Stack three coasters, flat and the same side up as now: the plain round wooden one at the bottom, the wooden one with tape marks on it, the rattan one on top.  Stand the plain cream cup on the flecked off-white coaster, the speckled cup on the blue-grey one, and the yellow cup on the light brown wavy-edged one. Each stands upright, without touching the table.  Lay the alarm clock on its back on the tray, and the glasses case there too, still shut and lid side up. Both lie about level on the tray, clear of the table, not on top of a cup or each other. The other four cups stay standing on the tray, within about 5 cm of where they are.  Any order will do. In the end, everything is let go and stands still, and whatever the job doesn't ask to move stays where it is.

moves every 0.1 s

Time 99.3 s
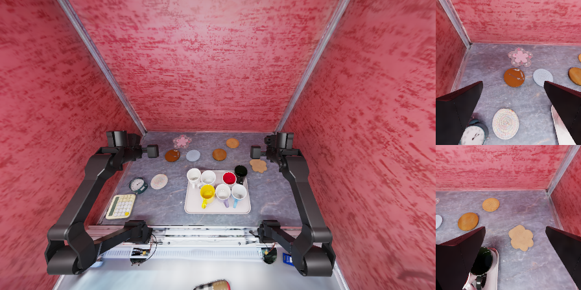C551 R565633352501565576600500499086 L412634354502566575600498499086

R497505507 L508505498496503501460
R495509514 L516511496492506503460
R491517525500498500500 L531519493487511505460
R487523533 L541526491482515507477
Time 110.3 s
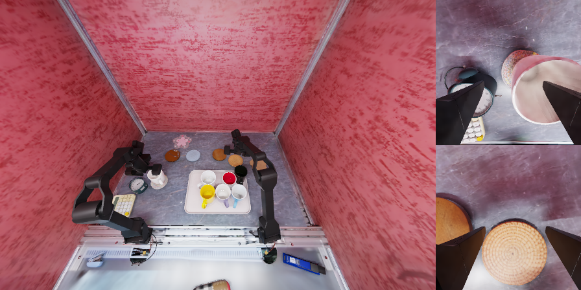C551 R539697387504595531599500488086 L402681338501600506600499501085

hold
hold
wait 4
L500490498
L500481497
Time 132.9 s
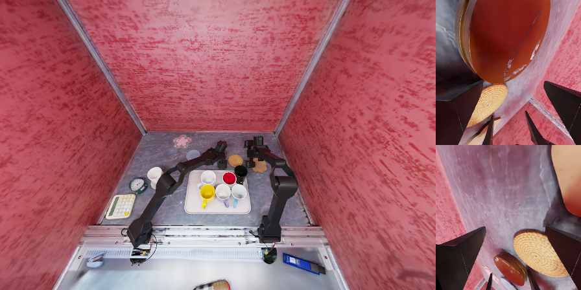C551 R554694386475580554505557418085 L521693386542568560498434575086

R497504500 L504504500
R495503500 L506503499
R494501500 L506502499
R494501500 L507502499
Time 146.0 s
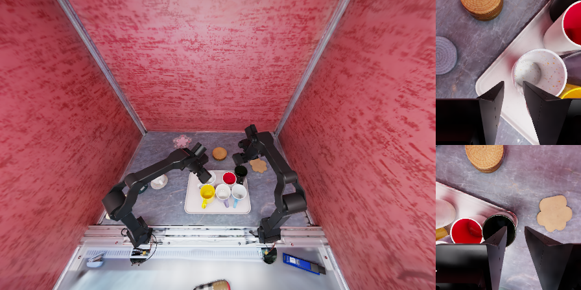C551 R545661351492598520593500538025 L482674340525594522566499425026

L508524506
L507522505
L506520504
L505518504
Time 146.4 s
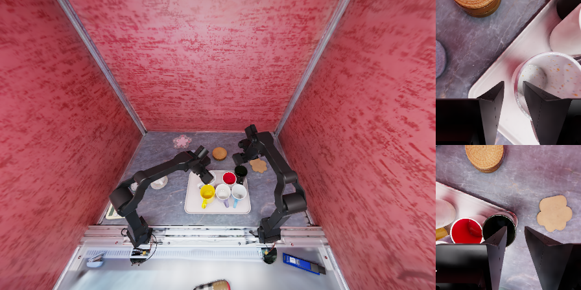C551 R545661351492598520593500538025 L484683342525594521566499425026

L502511502
L501504501
hold
hold
hold
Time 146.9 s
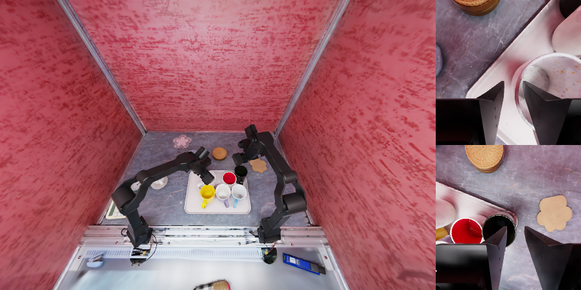C551 R545661351492598520593500538025 L485684342525594521566499425026

L500500499500500500474
L500501500500500500474
L500500500500500500490
L500500499500500500495
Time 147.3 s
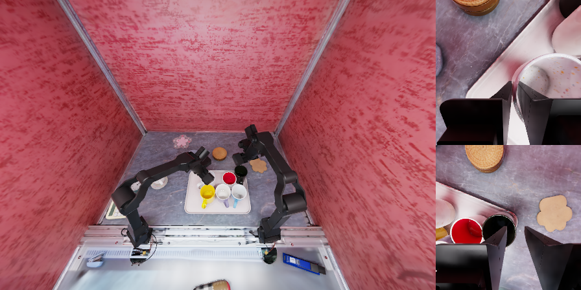C551 R545661351492598520593500538025 L485684342525594521566499425005

L500500500500500500495
L499501500500499500495
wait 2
L500494499
L499488500
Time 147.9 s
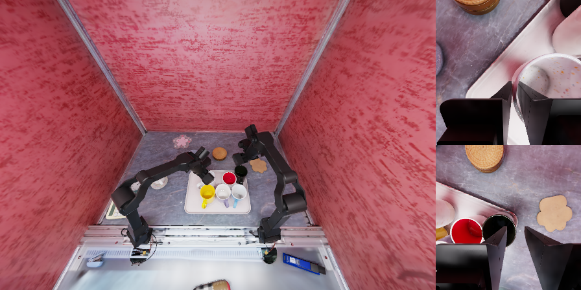C551 R545661351492598520593500538025 L484684342525595521566499425005

L501480500
L501473501
L501478500
L500485500
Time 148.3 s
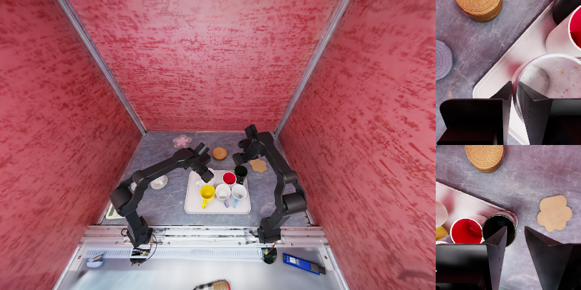C551 R545661351492598520593500538025 L484676342524595521566499425005

L501492501
L501495501
L501497501
L501498500
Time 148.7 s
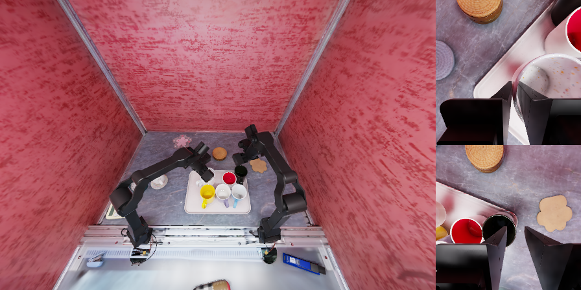C551 R545661351492598520593500538025 L484675342525595521566499425005

L501498501
L501498500
L500498501
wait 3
R493501494 L495500507500498500495
R486502489499499499500 L491499514501497500495
R474502480498497499500 L481500527501493500495
R466502474498496499500 L475501535501491500495
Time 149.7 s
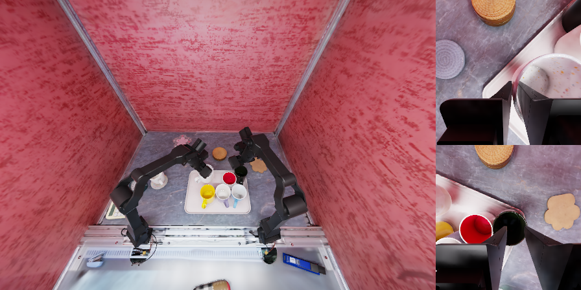C551 R538662346493598518592500540025 L479675349524594524571500430005

R456503466497495499500 L469500544501488499495
R452503463497494499500 L467500547502487499495
R450503460497494499500 L467499549502487499495
R450504460497494499500 L466500548501487499495
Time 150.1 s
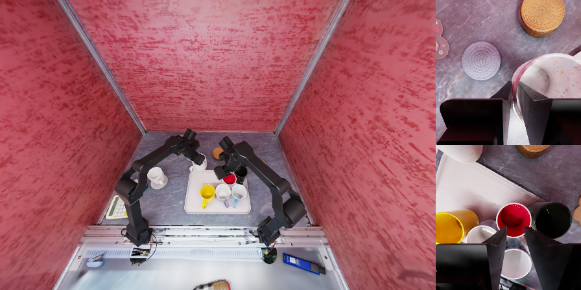C551 R518663331493599513588500548025 L466675368520593530583500444005

R449503460497494498500 L466500549502487499495
R449503461497494498500 L465499549502486499495
R450503461497494498500 L468501546501486499495
R450503461497494499500 L470503543501486499495
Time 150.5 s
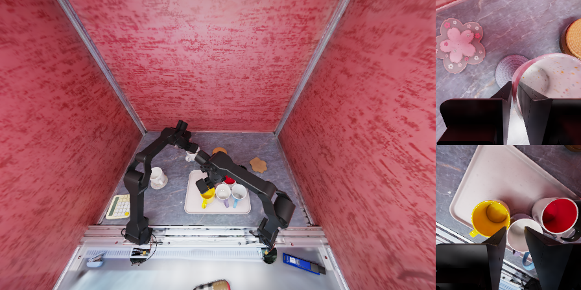C551 R498664316495599509583499555025 L453676388515592535592500461005

R456503466497495499500 L480510529497492501495
R463502471497496499500 L488516517494498502495
R475501481498498499500 L495516506495500501495
R482501486499498500500 L498513501
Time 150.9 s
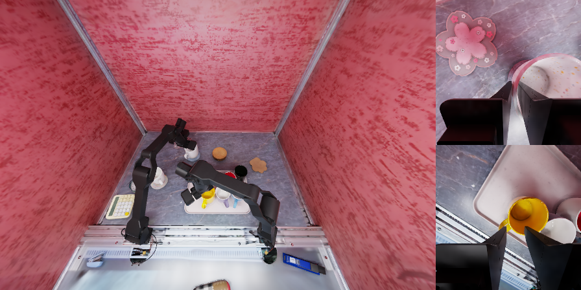C551 R484665305496600506580500559025 L449682394512595530594500465005

R492501494 L500510501
R498500498 L500510500
L500506500
L499503500
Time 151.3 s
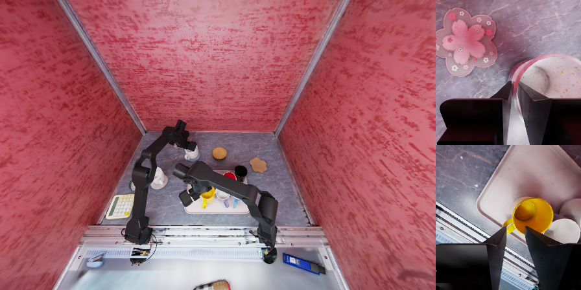C551 R483665305496600506580500560025 L449684394512594531594500465005

hold
hold
L500502499
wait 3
R499510500 L500501500500500500540
R499521500 L500501500499500501540
R498526501 L500500500499500500540
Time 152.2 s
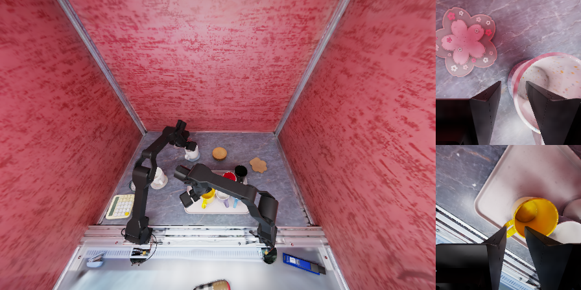C551 R483670305496600506580500560025 L449684394512594531594499465043

R498526501 L499500500500500500540
R498524502 L499492496500500500533
R499523502 L497483493500500500522
R499520501 L496468489
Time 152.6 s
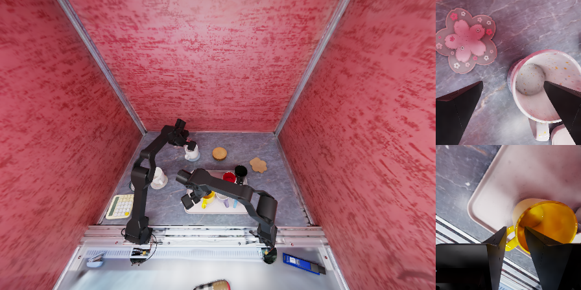C551 R482680305496600506580500560025 L448679392512594530594499465086

R499518502 L495458486502500500500
R499510501 L477469480501493499500
R500504500 L459485476499486499500
L445500474495476499500
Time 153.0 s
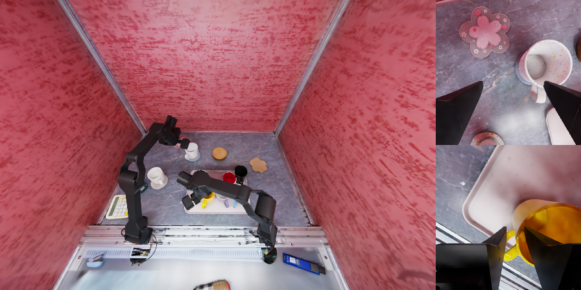C551 R482683305496600506580500560025 L437669384509594532598498478086

L441505472492469498500
L441508467492466497500
L443509463492467497500
L446510459492468497500
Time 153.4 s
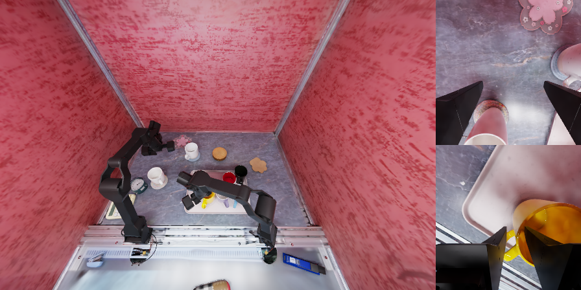C551 R482683305496600506580500560025 L414672370499597523597496524086

L449510456492468497500
L452510451492466496500
L456510448492465496500
L462510444492464495500
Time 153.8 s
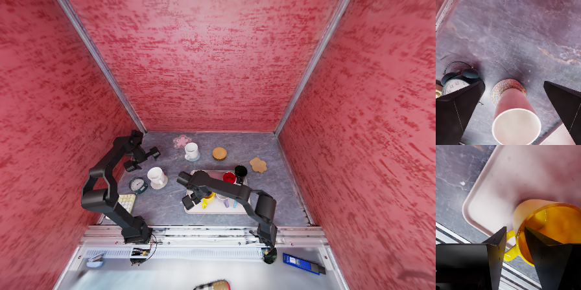C551 R482683305496600506580500560025 L395675350495599510575497566086

L466510443492464494500
L474509448494468495500
L481507453495472495500
L489505466496480496500
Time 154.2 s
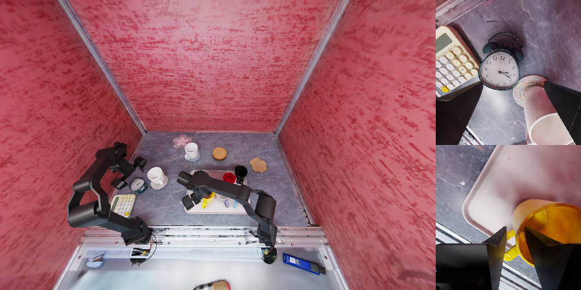C551 R482683305496600506580500560025 L386678330499600500540500592086

L493503477497485497500
L498501490499493499500
L499501497
hold
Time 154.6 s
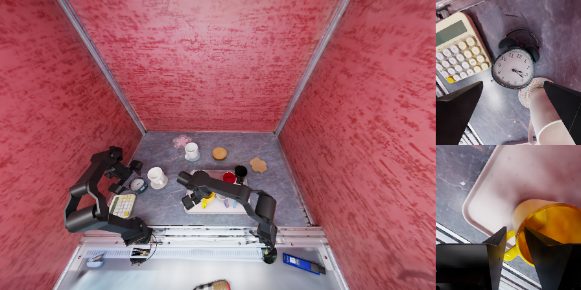C551 R482683305496600506580500560025 L385679326501600498531501595086

hold
hold
hold
R500500500500499499474 L499506500500502500500
R500499500500499500474 L499514500500504500500
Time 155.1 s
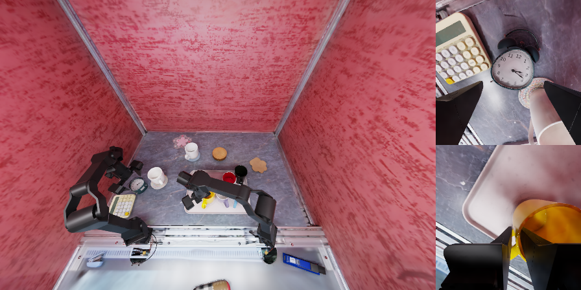C551 R482683305496600506580500560007 L384680326500600499532501595086

R500500500500500500489 L498519500500504500500
L499520500
R500494500 L499520500
R500488500 L499519500
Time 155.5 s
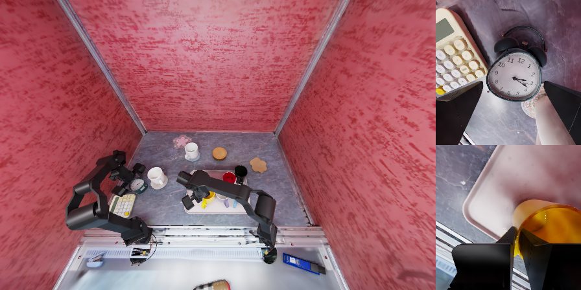C551 R482682305496600505580500560003 L384688326501600499535501594086

R499480500 L500517499
R500476500 L500515499
R500480500 L500508500
R500486500 L500503500
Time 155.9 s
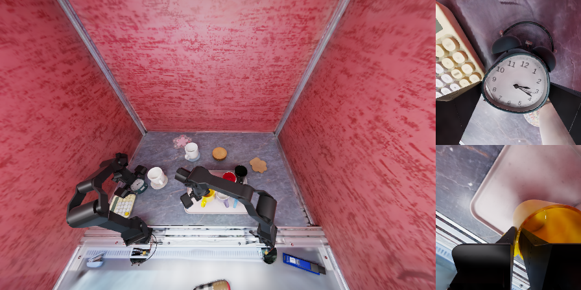C551 R482675305496600505580500560003 L384693325501600499535501594086

R499492500
R500497500
hold
hold
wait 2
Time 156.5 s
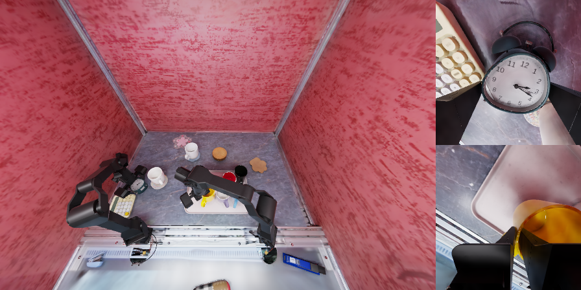C551 R482674305496600505580500560003 L384693325501600499535501594086

R500489500502500503497 L500500499499501500460
R500479500503500505497 L500500500500501500460
R501463506505500510497 L500500500500500500460
R505454512507500514497 L500500499500500499460
